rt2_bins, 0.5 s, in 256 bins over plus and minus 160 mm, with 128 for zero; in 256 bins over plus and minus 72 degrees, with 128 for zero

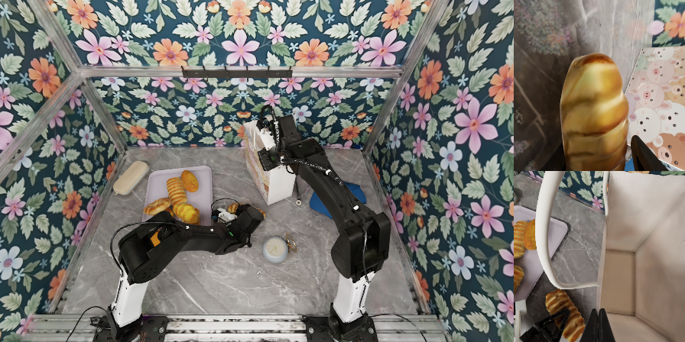R 461 -89 267, 59 36 -72, 52 -86 0, 1. L 378 -22 41, 82 -11 -57, 54 -20 82, 53. Camera -105 -61 893, 63 0 -78, 0 -100 0

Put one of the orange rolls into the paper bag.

0 121 153 136 128 128 142 255 88 139 159 120 112 125 111
